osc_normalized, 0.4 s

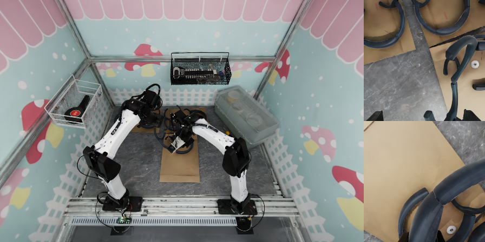R 285 8 146, -2 27 -96, 65 74 19, 20. L 366 154 256, 43 -6 -90, -26 -96 -6, 70. Camera -151 -6 914, 63 1 -78, 2 -100 1

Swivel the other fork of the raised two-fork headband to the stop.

[-0.001, -0.001, 0.005, 0.000, 0.000, 0.000, 1.00, -0.006, 0.003, 0.006, 0.000, 0.000, 0.000, -0.52]
